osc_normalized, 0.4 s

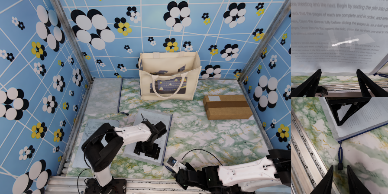R 69 -40 26, 36 48 -80, 80 -59 0, 31. L 154 103 21, -15 5 -99, -25 -97 -1, 83. Camera -120 77 893, 61 4 -79, 1 -100 -4

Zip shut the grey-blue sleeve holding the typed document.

[-0.001, 0.008, -0.061, 0.000, 0.000, 0.000, 0.32, -0.007, 0.003, -0.054, 0.000, 0.000, 0.000, -0.80]
